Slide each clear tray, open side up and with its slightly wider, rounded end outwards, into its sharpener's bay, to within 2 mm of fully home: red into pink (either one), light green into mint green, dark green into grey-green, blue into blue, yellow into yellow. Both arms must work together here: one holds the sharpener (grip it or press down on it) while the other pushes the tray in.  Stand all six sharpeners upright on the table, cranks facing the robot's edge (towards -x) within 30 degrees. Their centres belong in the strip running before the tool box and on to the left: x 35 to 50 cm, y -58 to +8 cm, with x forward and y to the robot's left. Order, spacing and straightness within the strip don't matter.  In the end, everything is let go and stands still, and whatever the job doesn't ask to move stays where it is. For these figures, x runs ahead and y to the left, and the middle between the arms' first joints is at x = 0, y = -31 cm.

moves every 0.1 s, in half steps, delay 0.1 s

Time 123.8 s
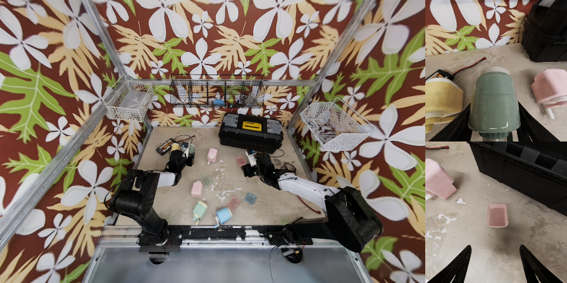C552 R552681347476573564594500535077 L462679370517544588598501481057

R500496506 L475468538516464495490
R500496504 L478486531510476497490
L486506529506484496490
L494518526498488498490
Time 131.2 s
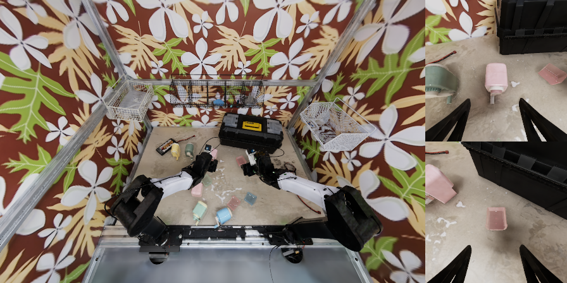C552 R552680347476572566594500534077 L494675355523557579596501472079

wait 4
R500508506 L502506506
R497514510 L503512512
R492532526 L510530527
R485544539 L515548541498502502500
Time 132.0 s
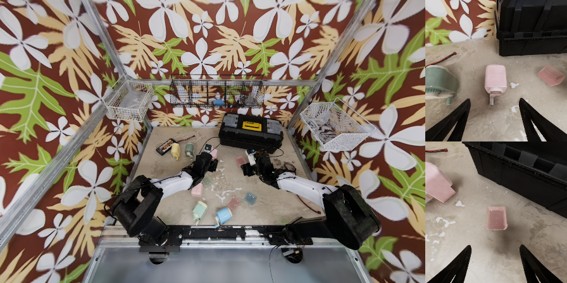C552 R552682348477573565594500534077 L495674355523556580596500472079

R487530535 L513546537
R487524535506500502500 L515536539
R487514537508500503500 L515520541
R487520539508500503500 L517524543
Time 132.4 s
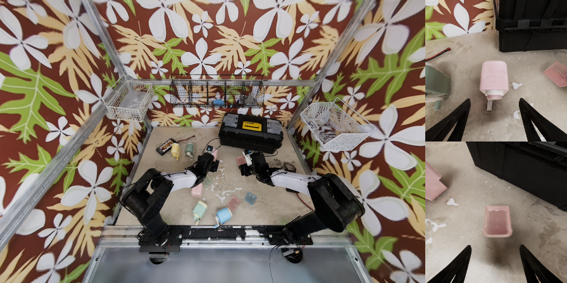C552 R550689352477574564594500534077 L497681359523557579596500472079

R492520531506500502500 L514526535
R496516526506500502500 L510524529
R496510524506500502500 L510520527
R496508524506500502500 L508518527
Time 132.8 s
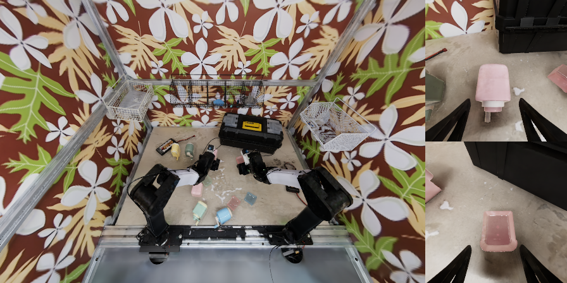C552 R549693355477573564594500534077 L498684362523557579596500472079

R495510520 L508522525
R497510518 L506520523
R497512518 L506520523
R499512516 L506520523
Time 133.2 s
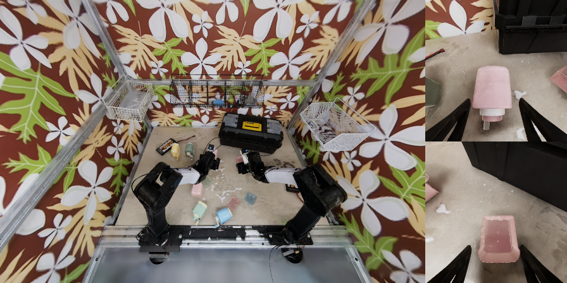C552 R548695357477573565594500533077 L499686364523557579596500472079

R499508514 L507518519
R501504510 L505516516
R501502508 L503514512
R502502506 L503512512
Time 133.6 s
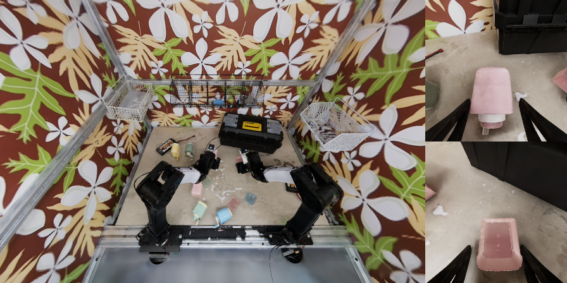C552 R548696358477572565594500533077 L499687365523556579596500472079

R504502504 L503514512
R504504504 L503514512
R502504502 L501514508
R500504500 L500508504
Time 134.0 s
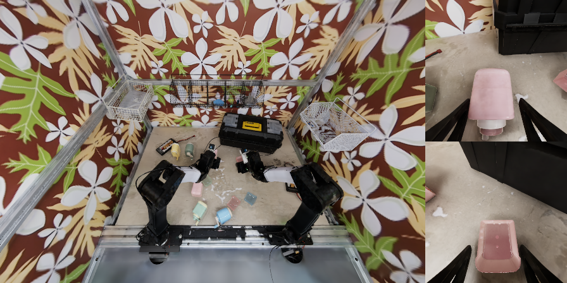C552 R548696359477572566594500533077 L499688366523557579596500471079

hold
hold
hold
hold
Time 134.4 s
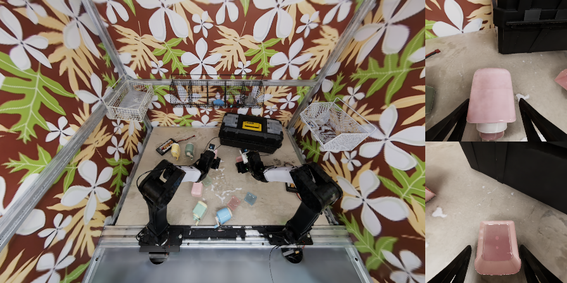C552 R548696359476571566594500534077 L499688367524557579596500470079

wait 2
R502502498500500498460 L500500500500498500460
R502502498500500498460 L500500500500498500460
R502502498500500500460 L500500500500498500460
R502504496498500498460 L500500500500498500460
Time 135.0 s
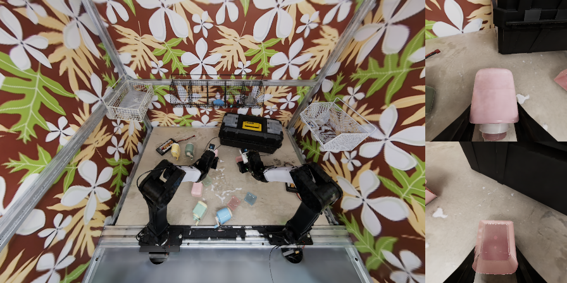C552 R548696359476571566594500534053 L499688367524557579596500470054

R502504496498500500460 L500500500500500500460
R502504496498500500460 L500500500500500500460
R502504496
R502504496
R502504496
hold
R500492498 L500488500
R500482498 L500476500
R499462490500492500490 L500446496500504500490
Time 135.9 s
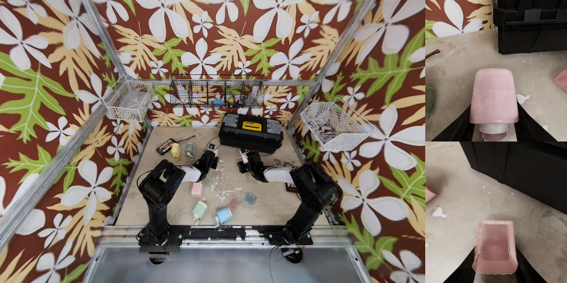C552 R548696359476571566594500534053 L499688367524557578596501470054

R497442480500484500490 L501416492500508500490
R493434457502470500490 L502398478502522498490
R486436439504458502490 L506388470504536496490
R484452419502454502490 L507414456504544496490
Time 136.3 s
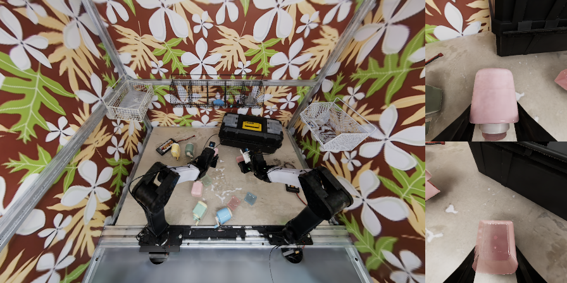C552 R548688354469571563590500543053 L499678365529558576594500465054

R480464408500454500490 L510446441502546500490
R480466412502458500490 L513474433500546502490
R478464412502458502490 L514484419498546502490
R476464412504458502490 L512478413500544500490
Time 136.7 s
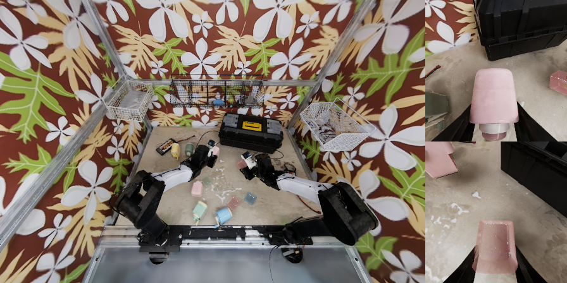C552 R547684343459571557581500558053 L500672359541558571586501450054

R476466410502458502490 L512466411502544498490
R475466404502458502490 L513460407504544496490
R475468402500458502490 L515460403502544496490
R477470400500458502490 L513468397502544496490
